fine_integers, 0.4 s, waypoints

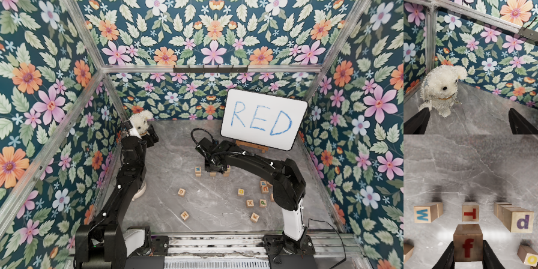R 315 0 121, 30 2 -95, -1 -100 -2, 29. L 406 330 300, 98 14 -13, 17 -94 28, 93. Camera -122 63 907, 64 0 -77, -1 -100 0
31526,-2,12083,-30830,230,-4802,2885,40558,33038,30040,22409,4890,20035,9260

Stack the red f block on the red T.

31818,-238,11493,-31057,283,-5100,1648,40555,33050,30065,22402,4895,20044,9260
